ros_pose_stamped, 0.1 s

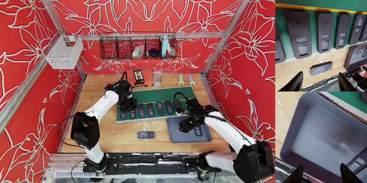R 203 -224 86, 6 15 -99, 53 -85 -9, 67. L 306 105 134, 1 -44 -90, 9 -89 44, 61. Camera -99 63 864, 61 2 -79, 0 -100 -2
right_pose: {position: {x: 0.2032, y: -0.2242, z: 0.0863}, orientation: {x: -0.959, y: -0.270, z: -0.051, w: 0.064}}
right_gripper: {position: 0.0665}
left_pose: {position: {x: 0.3064, y: 0.1048, z: 0.1338}, orientation: {x: 0.973, y: 0.046, z: -0.006, w: 0.225}}
left_gripper: {position: 0.0610}

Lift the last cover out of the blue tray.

right_pose: {position: {x: 0.1986, y: -0.2735, z: 0.0876}, orientation: {x: -0.981, y: -0.189, z: -0.027, w: 0.036}}
right_gripper: {position: 0.0676}
left_pose: {position: {x: 0.3055, y: 0.1029, z: 0.1362}, orientation: {x: 0.973, y: 0.042, z: -0.002, w: 0.229}}
left_gripper: {position: 0.0621}
